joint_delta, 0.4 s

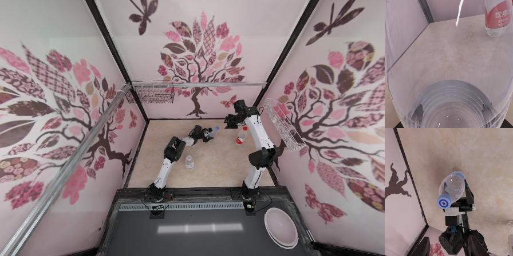R joints 10 109 125 -81 -14 98, 413 -194 276, 37 31 -88, -92 0 -39, 46. L joints -33 138 92 22 33 27, 474 -111 72, 35 -87 -35, -93 -28 -23, 67. Camera -126 63 894, 64 0 -77, -1 -100 -1

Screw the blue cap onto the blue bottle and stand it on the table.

R494504485489526048501 L497512439704591304489
